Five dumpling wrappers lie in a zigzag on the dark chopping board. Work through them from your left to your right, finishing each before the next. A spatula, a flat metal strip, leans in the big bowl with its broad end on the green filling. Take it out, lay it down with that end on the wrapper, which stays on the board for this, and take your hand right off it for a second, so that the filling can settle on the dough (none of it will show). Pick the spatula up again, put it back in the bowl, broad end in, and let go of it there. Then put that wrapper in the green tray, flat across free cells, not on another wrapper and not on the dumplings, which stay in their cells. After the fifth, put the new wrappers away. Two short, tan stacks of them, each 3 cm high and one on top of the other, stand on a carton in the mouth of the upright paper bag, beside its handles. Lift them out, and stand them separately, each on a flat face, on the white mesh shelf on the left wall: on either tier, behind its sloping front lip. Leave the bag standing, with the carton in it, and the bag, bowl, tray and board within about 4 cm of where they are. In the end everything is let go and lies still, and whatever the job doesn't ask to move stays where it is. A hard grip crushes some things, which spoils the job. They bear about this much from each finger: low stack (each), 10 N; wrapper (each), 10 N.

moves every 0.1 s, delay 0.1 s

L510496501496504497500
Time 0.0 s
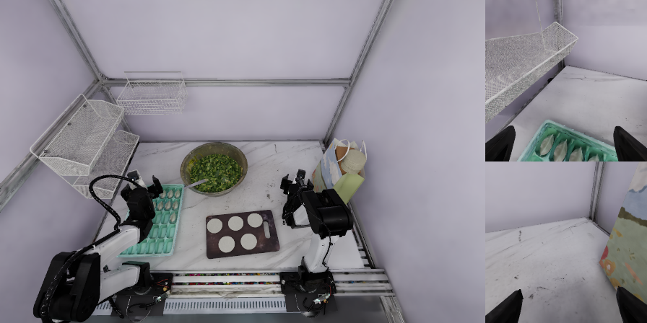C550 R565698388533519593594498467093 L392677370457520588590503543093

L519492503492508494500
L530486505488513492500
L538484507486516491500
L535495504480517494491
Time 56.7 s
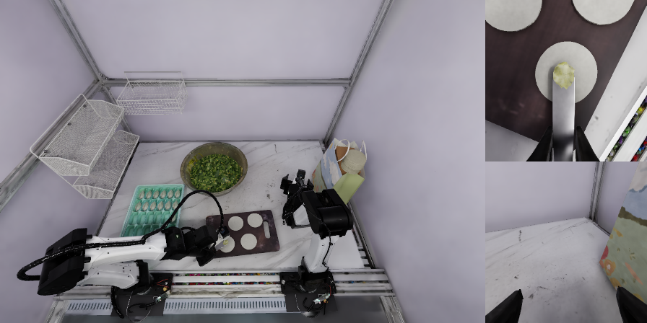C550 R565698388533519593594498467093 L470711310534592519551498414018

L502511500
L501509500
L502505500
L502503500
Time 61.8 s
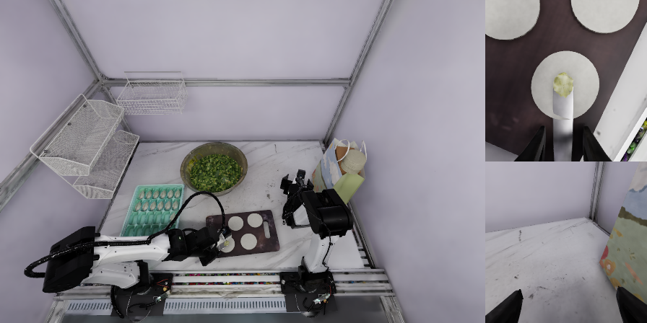C550 R565698388533519593594498467093 L473713311538590520551498414031

L496506498499501501495
L496506498499501502495
L496506497498501502495
L496506496498501502495
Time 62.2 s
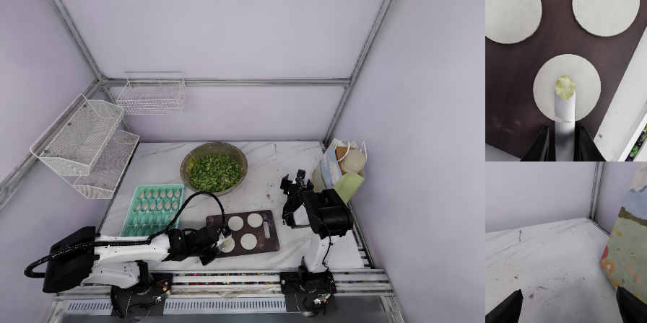C550 R565698388533519593594498467093 L473713312539590522551499414024

L495505496498501502495
L495506496498501503495
L495505495497500503495
L494505495497500503495
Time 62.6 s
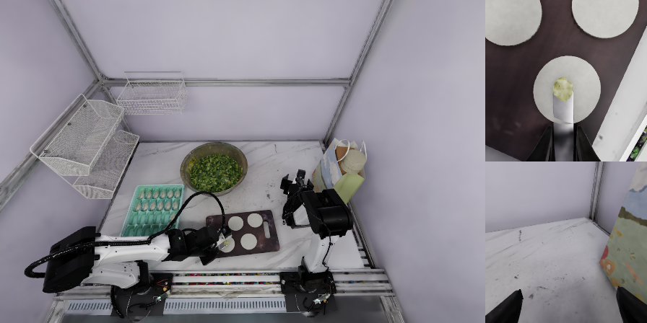C550 R565698388533519593594498467093 L473713312539589522551499414019

L494506495497500503495
L494505496498500503495
L494498496498500503507
L494490496498500503500
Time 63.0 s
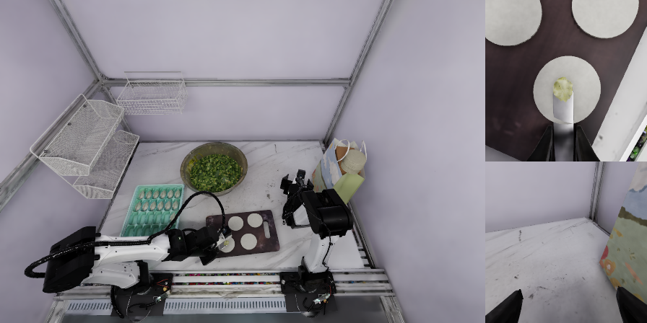C550 R565698388533519593594498467093 L473713312539589522551499414019

L495483497498500503500
L497476498
L501474500
L506471503502500496500
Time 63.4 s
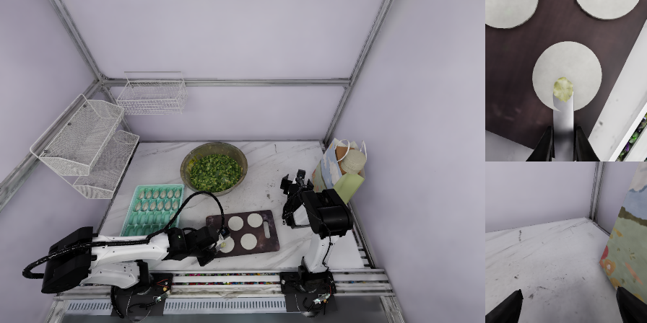C550 R565698388533519593594498467093 L469713310531593517550499414019

L511472505503500493500
L515473507504500491500
L518475508504499491500
L519475509505499490500
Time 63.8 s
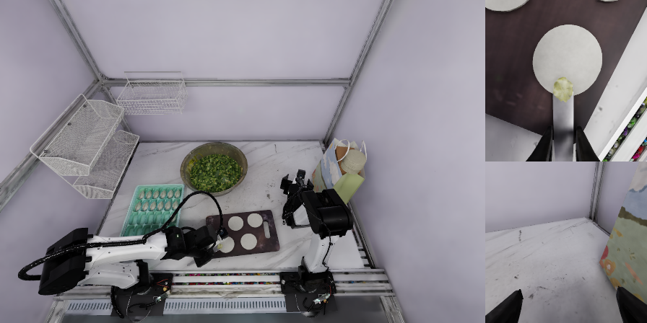C550 R565698388533519593594498467093 L467712309529595515550499413019

L520475510505499490500
L520476509505499490500
L518478509505499491500
L512485506504499493500
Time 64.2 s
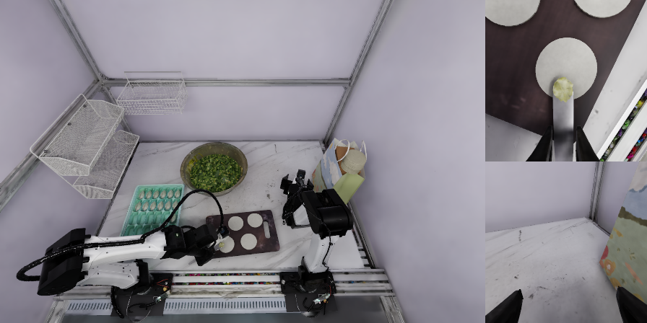C550 R565698388533519593594498467093 L470708310534593517550498414019

L507493505503499496500
L503497503
L502499503
hold
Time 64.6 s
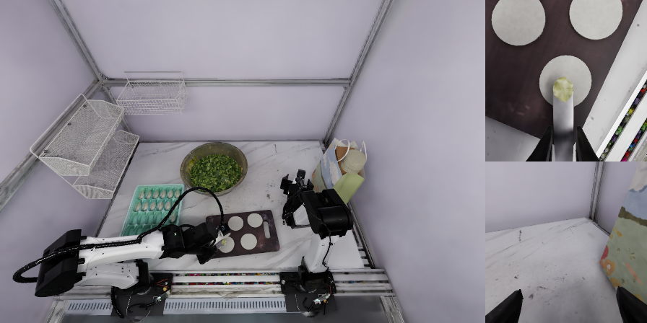C550 R565698388533519593594498467093 L472706311537591519551498414019

hold
hold
hold
hold
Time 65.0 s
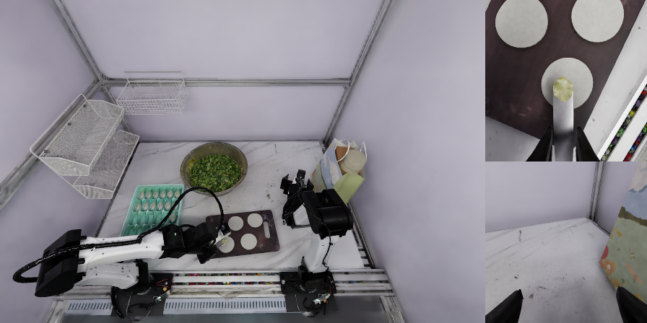C550 R565698388533519593594498467093 L472706312537591520551498414019

hold
L498492503499500501500
L497483506498499502500
L495468511497498504500
L490459515496497506500
L483457521493497509500
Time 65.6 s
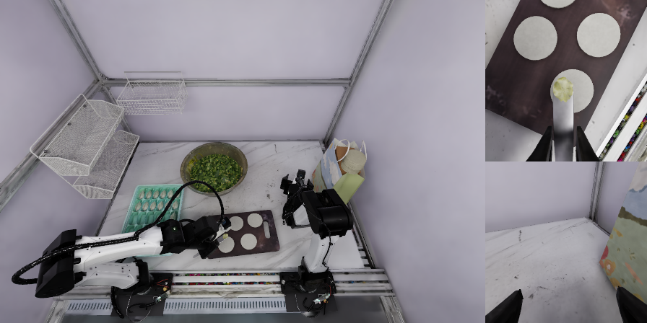C550 R565698388533519593594498467093 L474695317538590523555499416019

L476460525491498512500
L472474526489498514500
L472485522488500514500
L474494518488501512500
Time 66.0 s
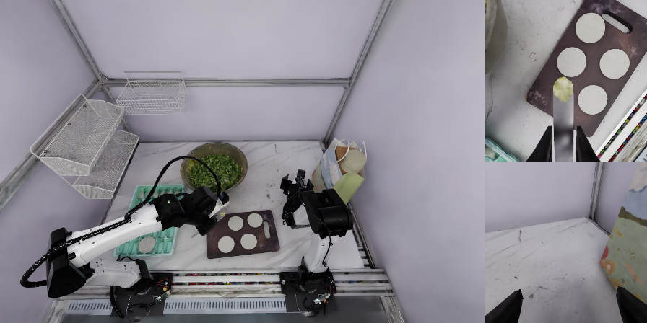C550 R565698388533519593594498467093 L470680331530592525562500422019

L476499519488501511500
L478500523489501509500
L480501525490501507500
L480503527490501506500
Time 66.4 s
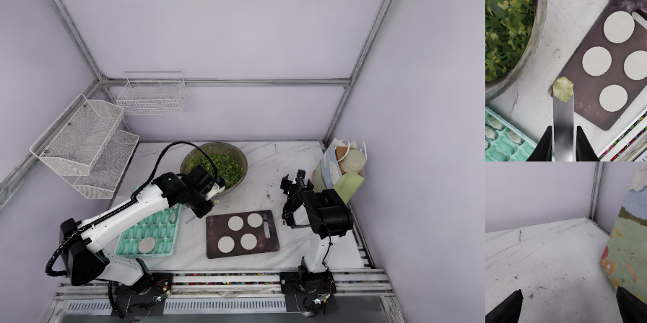C550 R565698388533519593594498467093 L464677343522595520566501425019

L481505527490501506500
L483506528490501505500
L484507528490500505500
L484507527490500505500
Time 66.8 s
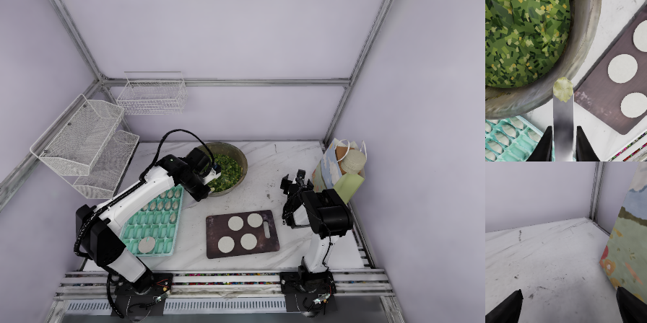C550 R565698388533519593594498467093 L459677357516597517570501428019

L484506527491500504500
L483510527490499505500
L483515526489498505500
L483518525488498505500
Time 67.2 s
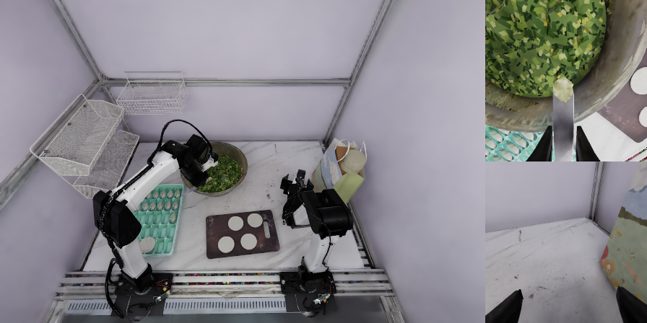C550 R565698388533519593594498467093 L455678371512598515573501432019

L484525519487498506500
L486527512487499507500
L488527505487499507500
L490521499489500505500
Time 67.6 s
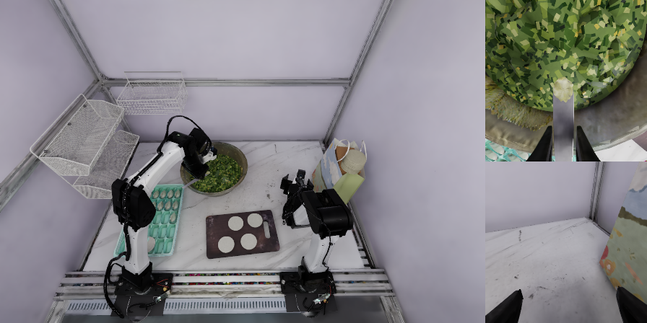C550 R565698388533519593594498467093 L453684380508599509575500434019

L490519495490500505500
L491518493491500504500
L492518493491500504500
L493518493492500504500
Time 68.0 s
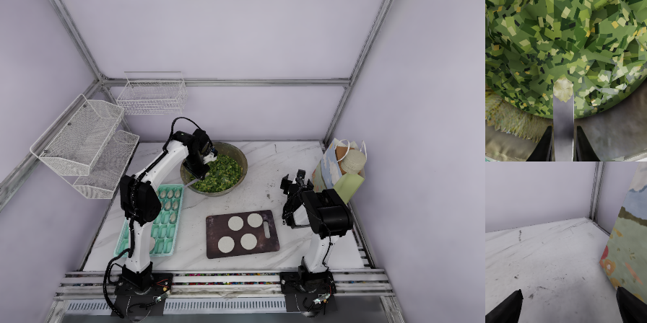C550 R565698388533519593594498467093 L452688382505600505576499435019

L493517493492500504500
L493515492492500504500
L493515492493499503500
L494516491492499503500
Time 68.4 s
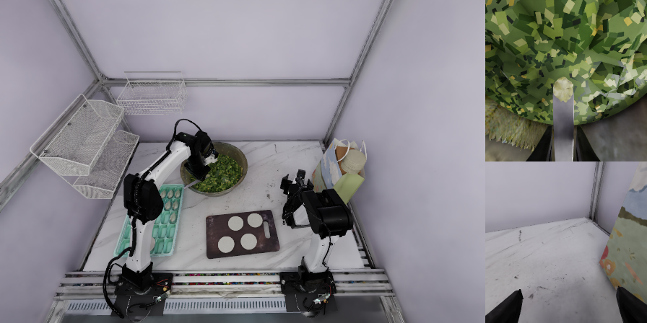C550 R565698388533519593594498467093 L451691382503600503576500435019

L494514490493499503500
L494513490493499503500
L494512490493499502500
L494512490493500502500
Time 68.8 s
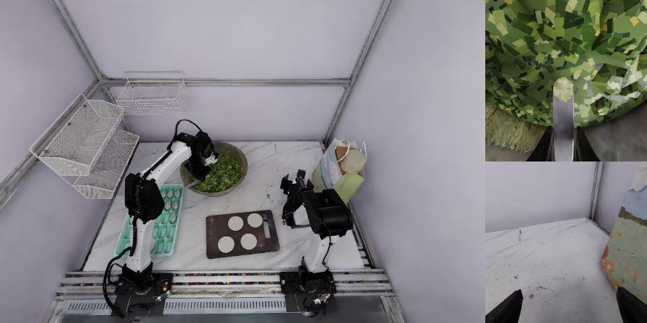C550 R565698388533519593594498467093 L451692382502600503576500435019

L494512490493500502500
L494512490493500502528
L494511490493500502528
L495508490494500502517
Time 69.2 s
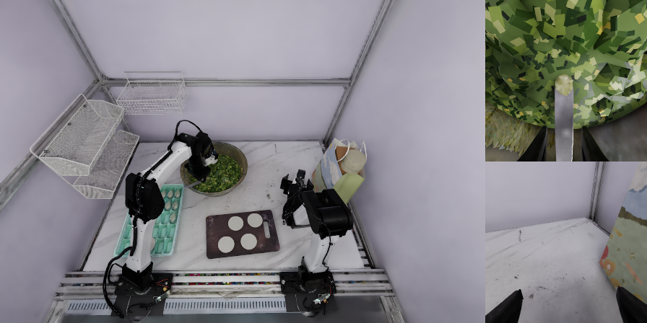C550 R565698388533519593594498467093 L450694382501600500576499435046

L498504493496500501500
L500501495
L501500497
hold
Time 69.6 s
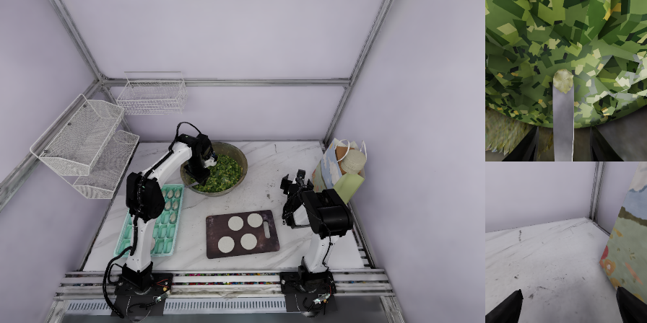C550 R565698388533519593594498467093 L450695381500600497577498436046

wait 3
L501489501502500498500
L501478501504500497500
L506462492508500494500
L512446485512500490500
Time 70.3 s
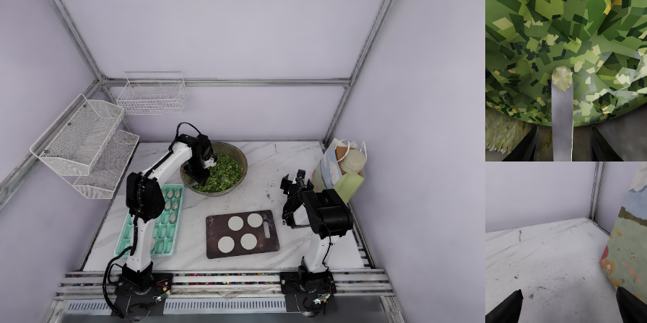C550 R565698388533519593594498467093 L449694380500600496577498436046

L518445474510500492514
L524452467507500495514
L527469462502500498508
L518485470
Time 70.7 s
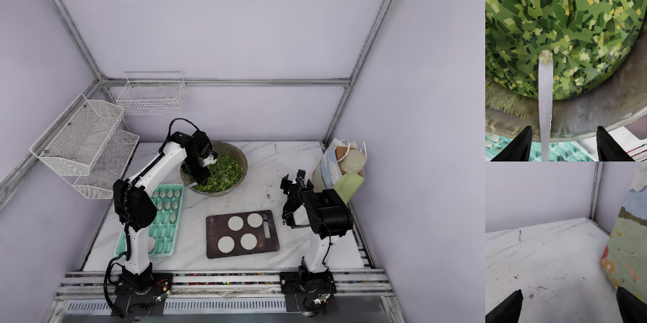C550 R565698388533519593594498467093 L455681371504600503575499434059

L514491469498497501511
L515490467499497501511
L518488461500497501506
L516486469
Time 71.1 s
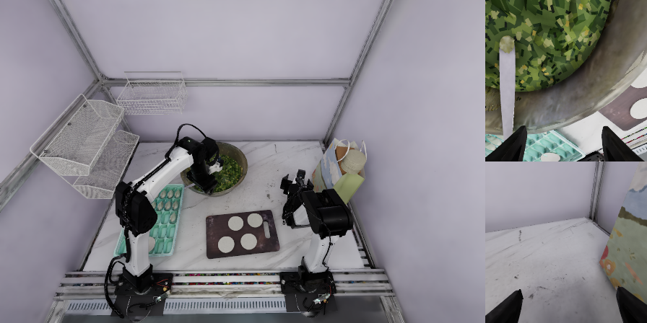C550 R565698388533519593594498467093 L461683360501600497575497434069

L515490470502497499510
L514495470502496500510
L517500466501496500506
L516497475503497499500
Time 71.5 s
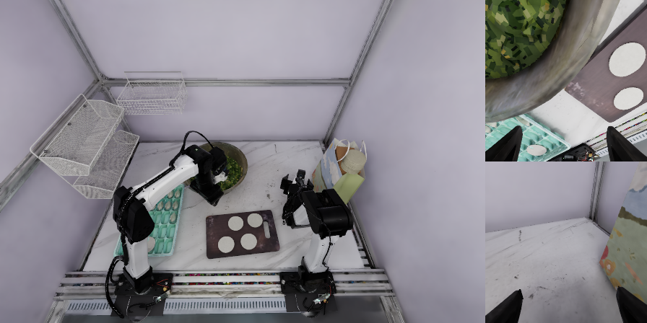C550 R565698388533519593594498467093 L464684350498600494575497434079

L517500477504497498500
L517504477505496497500
L518508471505497497500
L517503479505498496500
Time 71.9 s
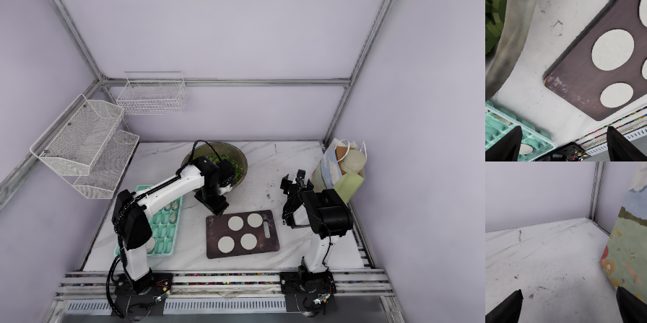C550 R565698388533519593594498467093 L469689339496600492575498434079

L518505483506497495500
L519510483506496495500
L519516477505496495500
L518509483505498495500
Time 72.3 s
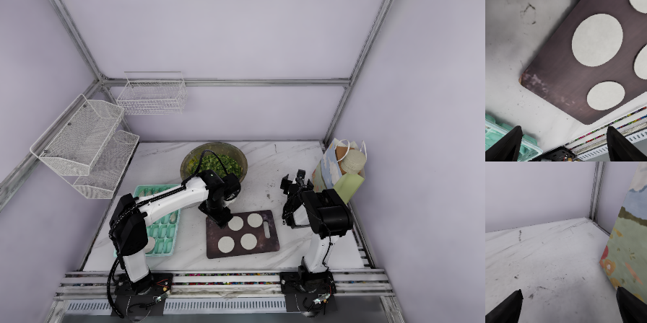C550 R565698388533519593594498467093 L473695330495600492575499434079

L519508486506497494500
L519507488506497494500
L517510485505497495500
L515505489505498495500
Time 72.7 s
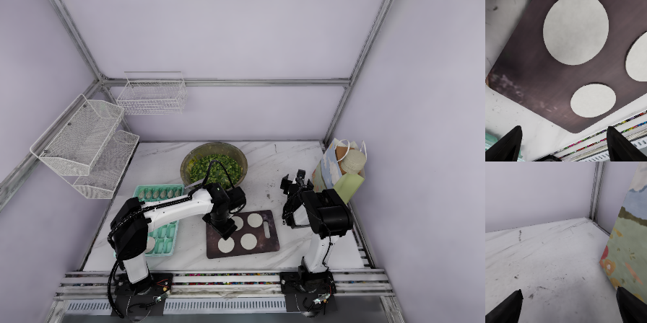C550 R565698388533519593594498467093 L477701323495600494575499434079

L514503493505497495500
L513502495504497495500
L512502494504498496500
L510502494503498496500
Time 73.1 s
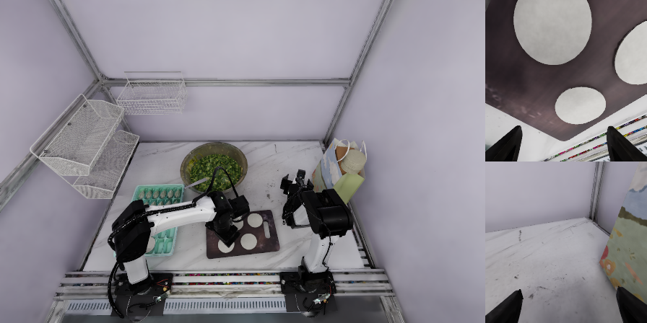C550 R565698388533519593594498467093 L479704320497600495576499435079

L509501496503498497500
L508501497503498497500
L508501497503499497500
L507503496503499498500
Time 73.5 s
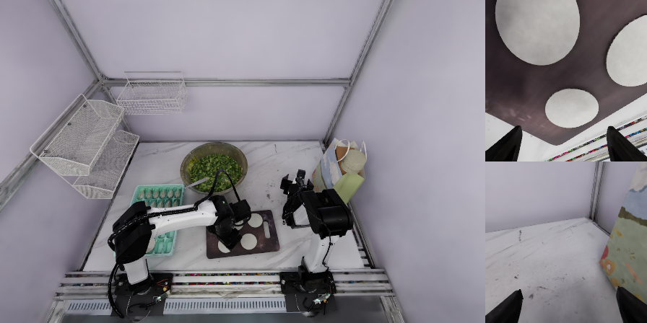C550 R565698388533519593594498467093 L481706318498600495576499435079

L507502496502499498500
L507500498502499498500
L505500500502499498500
L504499501
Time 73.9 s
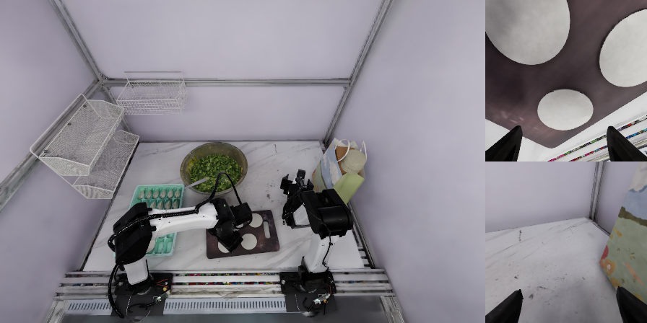C550 R565698388533519593594498467093 L482707317499600496576498436079

L503499500
L503499501
L503499500
L502499501
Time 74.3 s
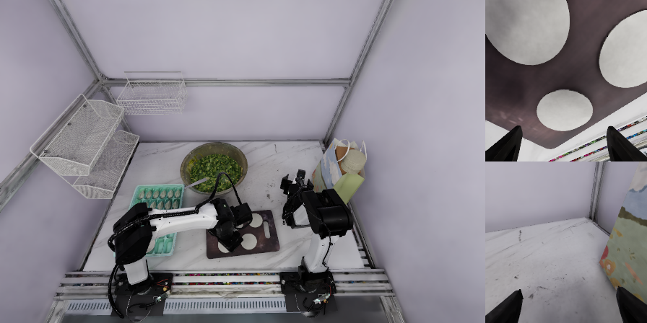C550 R565698388533519593594498467093 L482707316499600496577498436079

L501498501
L501498501
L500498501
L500498501
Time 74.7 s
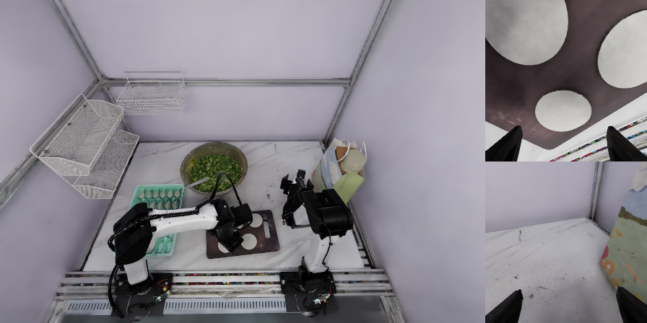C550 R565698388533519593594498467093 L482707316499600496577498436079

L500498501
hold
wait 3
L499505500
L498512499
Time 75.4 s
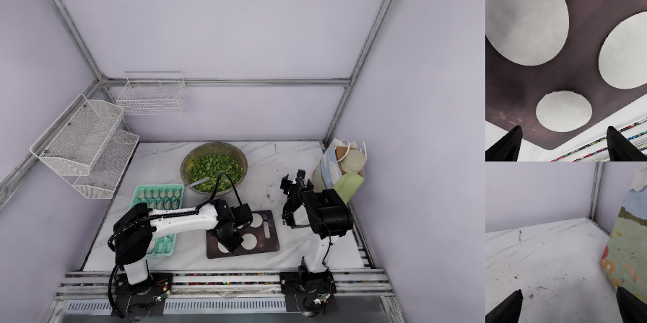C550 R565698388533519593594498467093 L482707316499600497577499436079

L498517499
L500518500
L502515502
L503514502
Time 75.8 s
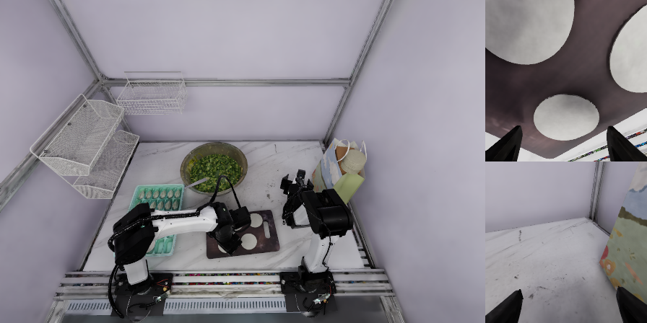C550 R565698388533519593594498467093 L481712316499600497577499436079

L502510502
L501508501
L501507501
L499507500
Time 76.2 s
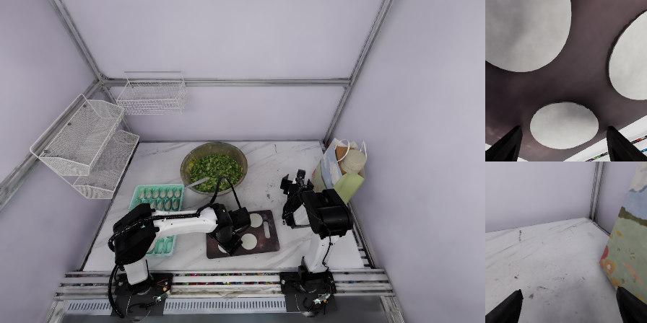C550 R565698388533519593594498467093 L482713316501600498577498436079

L499507500
L498507500
L498507500499500502495
L498507500499500502495
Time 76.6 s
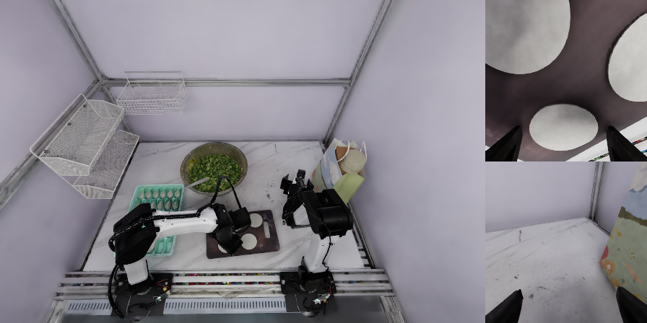C550 R565698388533519593594498467093 L482714316500600498577498436078

L499504500500500501495
L499504499500500501495
L499504499500500501495
L499504500500500501495
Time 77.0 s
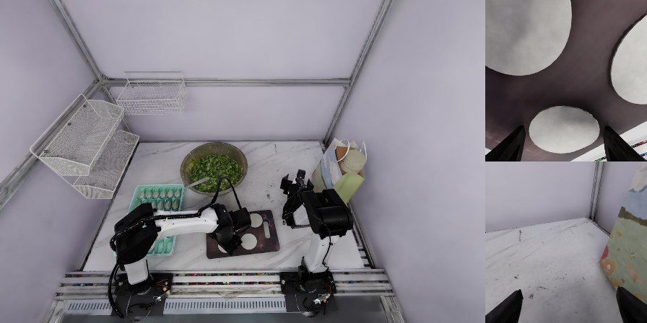C550 R565698388533519593594498467093 L482714316500600498577498436071

L499504499499500501495
L499503499499500501495
L498504499499500501495
L498504499
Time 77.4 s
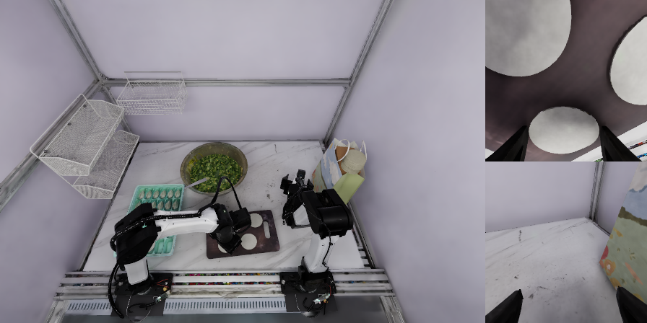C550 R565698388533519593594498467093 L482714316500600498577498436066

L498503499
L498503498
L499503498
L498496498
L498488499
L499481499
L500474499
L502472500
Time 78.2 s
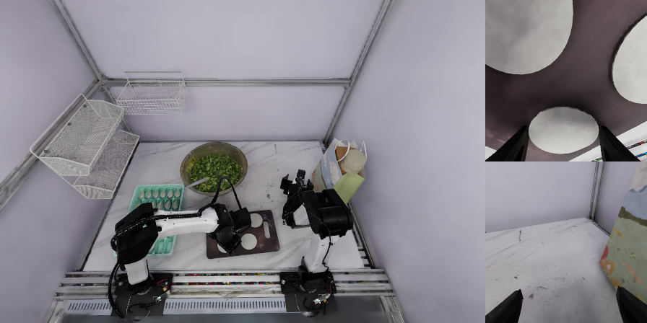C550 R565698388533519593594498467093 L481713316498600497577500436065

L504471501
L503476501501500497500
L503479501501500497500
L504480501502500496500
